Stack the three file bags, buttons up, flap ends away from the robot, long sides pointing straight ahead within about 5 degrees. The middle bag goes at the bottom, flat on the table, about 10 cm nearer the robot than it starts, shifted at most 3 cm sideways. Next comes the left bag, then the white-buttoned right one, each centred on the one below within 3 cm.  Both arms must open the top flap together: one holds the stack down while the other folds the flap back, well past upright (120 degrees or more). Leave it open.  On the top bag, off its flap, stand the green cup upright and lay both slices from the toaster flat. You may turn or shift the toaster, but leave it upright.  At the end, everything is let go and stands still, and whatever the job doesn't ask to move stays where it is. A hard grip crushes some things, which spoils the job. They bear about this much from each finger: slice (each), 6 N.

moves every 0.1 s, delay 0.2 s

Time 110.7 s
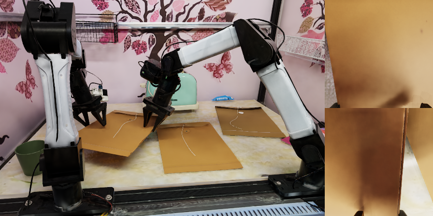C520 R489588428462593496587534464033 L441587431527596507590477464071

R521481504505475517500 L565496498504481493500
R523482501503476517500 L566495504505482493500
R524483498501476517500 L567494508506482493500
R526485495499477516500 L568492516508483493500
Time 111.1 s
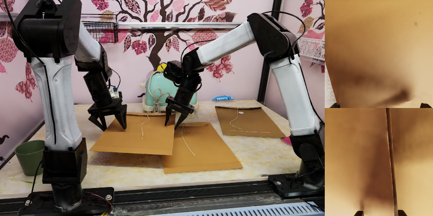C520 R510589434463592492591535481033 L462587423526596510595476481071

R528487491497477514500 L569490521511482493500
R531489488495478513500 L570488527513482492500
R535491485493479511500 L572487533514481492500
R537492482492480510500 L571487539515481492500
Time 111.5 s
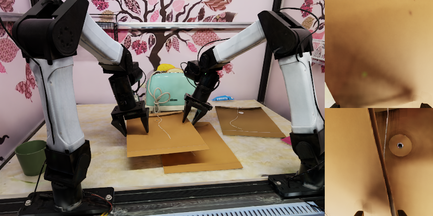C520 R524588440460591490592539493033 L479588418524597508597477492071

R539494480491482508500 L570485544516481492500
R532494477490484507500 L562484544517482492500
R527494474489486506500 L554484544517484492500
R515494471488488506500 L541485543517486493500
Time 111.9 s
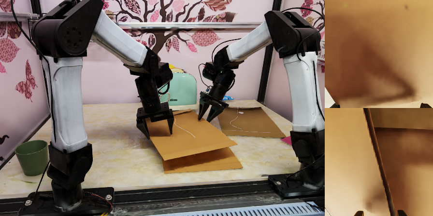C520 R539588445459590487590542507033 L499589416523597509597477503071

R507494471487490506500 L532485542516489493500
R498494471487493506500 L523485541516491493500
R493493472487496506500 L519486540516494493500
R490494474487497506500 L517486539516495494500
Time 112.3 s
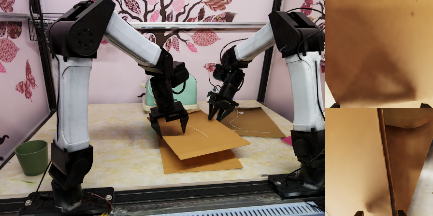C520 R550588446460590484589542517033 L510588417522597513597477512071

R490494475487498506500 L517486539516496494500
R490494475487499505500 L517486538516497494500
R490493476487499505500 L517487538516497494500
R490494477488500505500 L518486535515498493500
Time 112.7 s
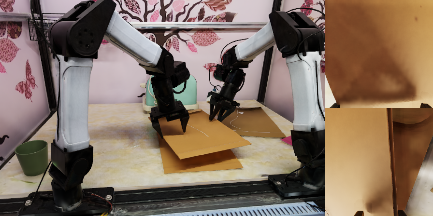C520 R550588445461590482589542519033 L510588418521597514596477515071

R489495479489500506500 L519486531514499491500
R488495481490500506500 L520485529513500490500
R488496484491500506500 L521486527512500490500
R488496485492500506500 L522486526512500490500
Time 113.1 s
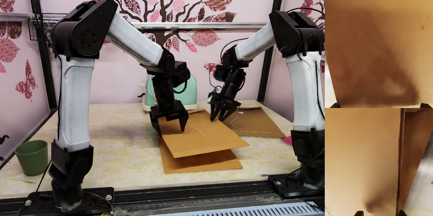C520 R551588443462590479589542517033 L509588420517597517597480516071

R488496487493500506500 L522486526512501489500
R487496487493500507500 L523486525511501489500
R487496488493500507500 L523486524511501489500
R487496488493500507500 L523486524511501489500
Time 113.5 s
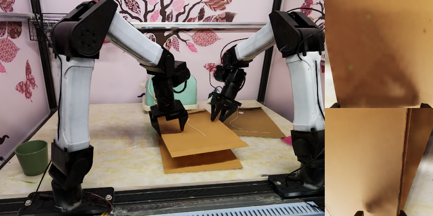C520 R551588443462590478589542517033 L508588421517597518597480516071

R487496488493500506500 L523487524511501489500
R488501485494502507500 L522491525511504489500
R489506482494505507500 L522496527511506489500
R490515479494507507500 L521504527510508489500
R489516481496509507500 L522511526510510488500
R486513488499507509500 L523515523509509488500
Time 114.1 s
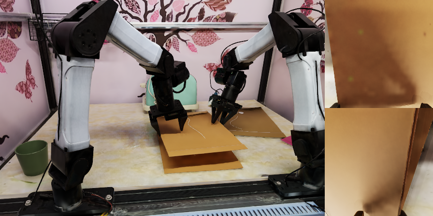C520 R552591440462589476590542513033 L508589422516597519597481515071

R484511494500505509500 L523517519508508488500
R483508499501502510500 L524513516508506488500
R482505500501501510500 L524509514507505488500
R483502498500501509500 L524503513507504487500
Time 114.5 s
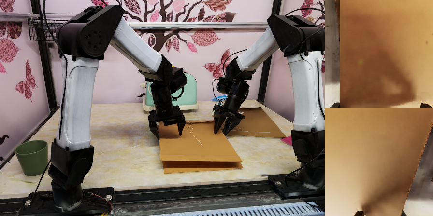C520 R554598436462589476591540507033 L507594425517597519598481510071

R483500496499500509500 L524498513507504487500
R488499497498499507500 L518497509506502489500
R493498498498497506500 L513498505505500492500
R499499501498495504500 L504500499504497494500
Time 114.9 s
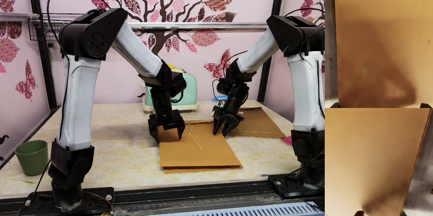C520 R553599437461590479591541507033 L507598425517596520598481509071

R505499504498493502500 L496501493502494497500
R508500505498494500500 L492501491502493499500
R513501503499495498500 L488500490501493501500
R513503499498497497500 L488500493501494502500
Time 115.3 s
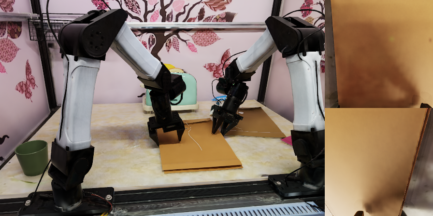C520 R552599439460589478589544512033 L507600424518596520597480512071

R513504498498498496500 L487502495501496503500
R511505499498499496500 L487503496501497503500
R511505499498500496500 L487503496501497503500
R511505499498501496500 L487503496501498504500
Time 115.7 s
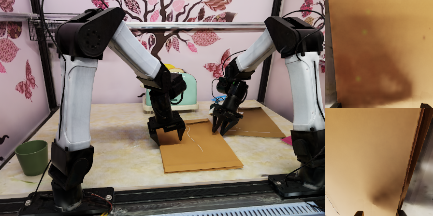C520 R553598439459588476588545516033 L507599423519596521596478515071

R511505499498501496500 L487503496501498504500
R509505500499501496500 L489503497501498503500
R507504500499500496500 L492502498
R505503500 L495501499
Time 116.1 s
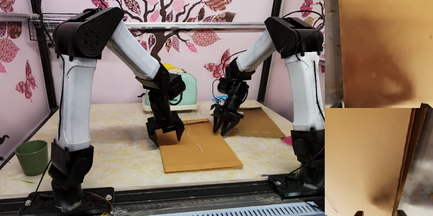C520 R554598439460588475588544515033 L506599422517596522596479516071

R503502500 L498500501
hold
hold
hold
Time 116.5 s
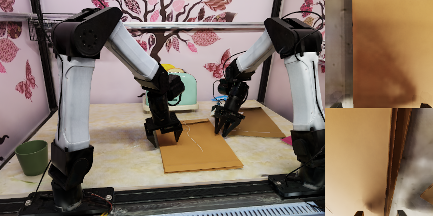C520 R555599439463589474590542515033 L504599421516596523597480517071

hold
hold
R500493500500500501509 L500496500
R500486500500500501509 L500491500
R500467501501500501505 L501477500
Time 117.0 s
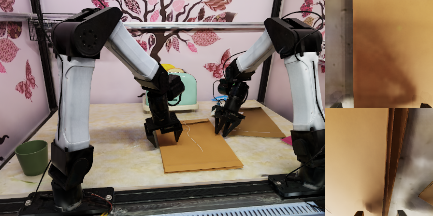C520 R555599439463589474590541515035 L504599421516596523597480517071

R499450501 L501463500
R509437510504509503500 L511449506502505500500
R521430519506518506500 L519442511505509501500
R537449531507532510500 L534459518509518503500
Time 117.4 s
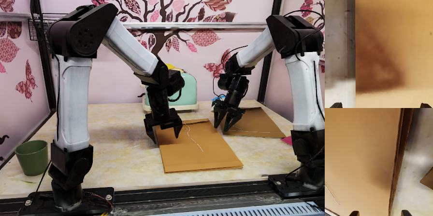C520 R555592441463589475590542515041 L504593422516596523597480517071

R544469541508541513500 L544480522513526506500
R545486547510545516500 L552502526514531509500
R543492554513547517500 L557513531516533509500
R542490562517547518500 L561510537519534507500
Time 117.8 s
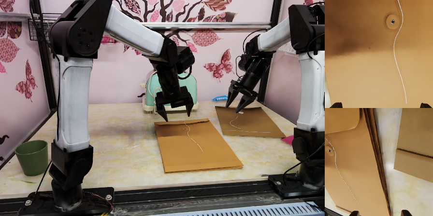C520 R569578452452588496587547489041 L516578428522592532597478499071

R543484569520548517500 L565503541522535504500
R544481573522549517500 L568500543523535503500
R546478575523549516500 L569501542523536503500
R549476575524550516500 L569503541523536504500
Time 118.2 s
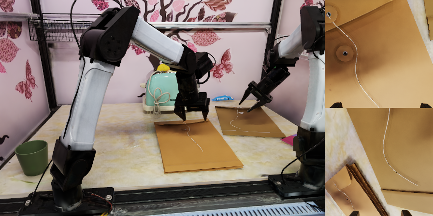C520 R586581466448581528565559452041 L533582438526589538593487465071

R553473576525550515500 L569505539523536504500
R557479577524551514500 L570510535522535503500
R559486577522551514500 L570515530520534503500
R549504566519541512500 L561523520515528502500
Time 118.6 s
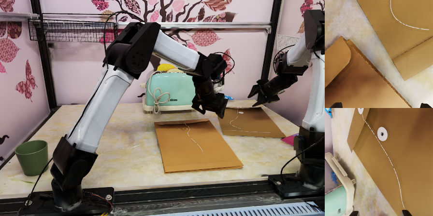C520 R600580485462568563529573438041 L552583451537581545577501436071

R539514556517531509500 L552529511510523501500
R526507543516520504500 L537526502506516501500
R517496534515512501500 L528521500504512499500
R510480526515507499500 L520512499502508498500
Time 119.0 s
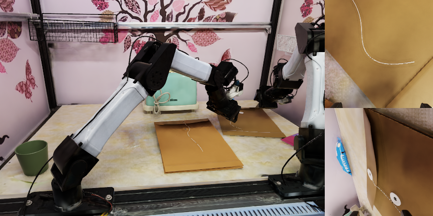C520 R612591500482561577498578437041 L567590458545577546559514421071

R507473522514504498500 L516505500502506497500
R505475517512502498500 L514503501501505497500
R504480513510502498500 L513505501501504497500
R502483512508501499500 L513505500501504497500
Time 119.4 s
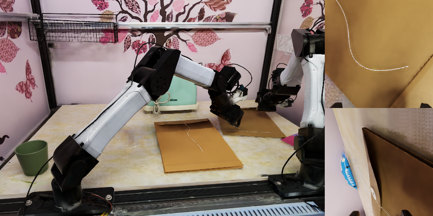C520 R615593504487557581493581442041 L570593458546577545555516418071

R502484511508501499500 L512507500500504497500
R502485509507501499500 L510506499500503498500
R502489507506501499500 L507504499
R501493504504501499500 L504501499
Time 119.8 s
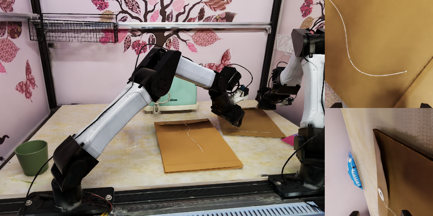C520 R615591506488555583492583444041 L572593458547576545554516417071

R501496502 L502498500
L501498501
hold
R499502499
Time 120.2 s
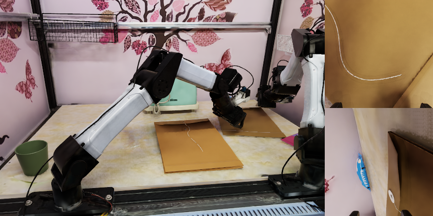C520 R616588508489550586493586449041 L573594458549575544552515416071

R499502499
R499502499
R499502499
R499502499
R499502499
R499502499
R499502499
R499502499
R499502499
R499502499
R499502499
R499502499
R499505499499500500488 L499506500500500500460
R499508499499500500488 L499511500500500500460
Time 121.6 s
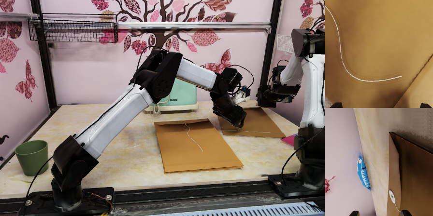C520 R616588508489550586493586449041 L574594458550575544552515416071

R500516500499500500493 L499522500500500501460
R500522500 L497535499499500501467
R500525501 L493543495497500504477
R501524502 L489543492495500506500
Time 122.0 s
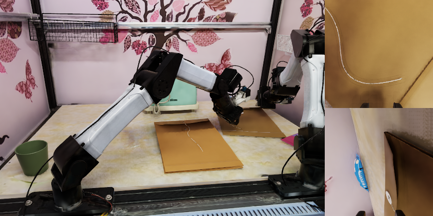C520 R616590508489551585492585448030 L574595458550574545552515416012

R501520505 L490531493496500506500
R501516508503500499500 L488532491495500507500
R502508514503500499500 L488532491495500507500
R503508518 L488532491494500507500
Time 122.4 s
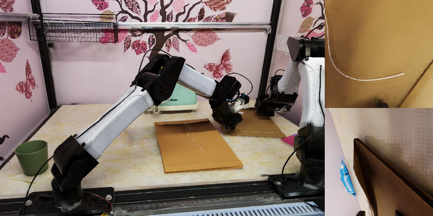C520 R616599508489552585492584447030 L574601458549575544552515416000

R503508521 L488531491494500507500
R503509521 L488531491494500507500
R503509520497500501500 L488531491495500507500
R503508519497500501500 L488531491495500507500
